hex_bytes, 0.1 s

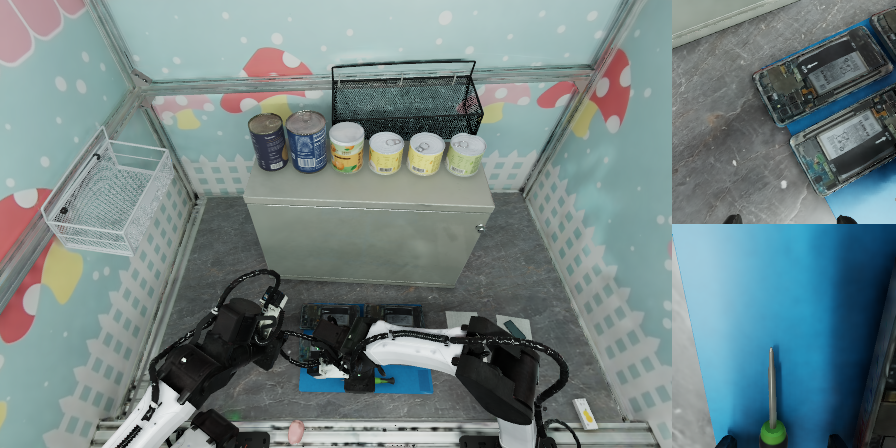R 31 890 241, 0 100 0, 3 0 100, 40. L -151 745 295, 32 77 55, 86 0 -50, 39. Camera 908, -2 78 62, 100 3 0

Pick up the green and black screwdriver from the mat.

7FB7FC80380080080092D800800800800800800929
